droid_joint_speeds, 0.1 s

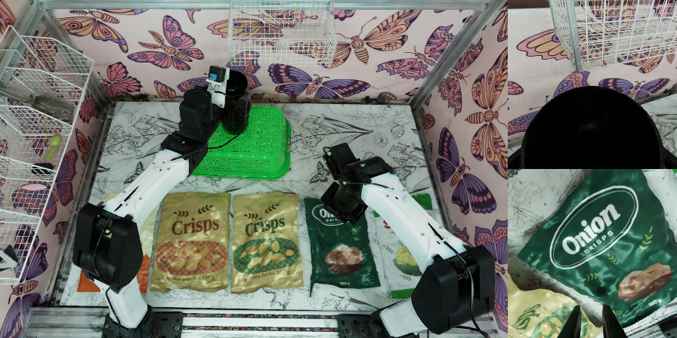R joints 21 96 76 -70 1 60, 279 -202 116, -1 0 -100, -64 -77 1, 21. L joints -22 112 89 8 0 0, 561 86 276, 90 -35 -24, -36 -93 1, 88. Camera 19 14 897, 45 1 -89, 1 -100 0

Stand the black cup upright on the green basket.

[0.00, 0.00, 0.00, 0.00, 0.00, 0.00, 0.78, -0.01, 0.02, -0.07, 0.05, -0.02, 0.03, 0.12]
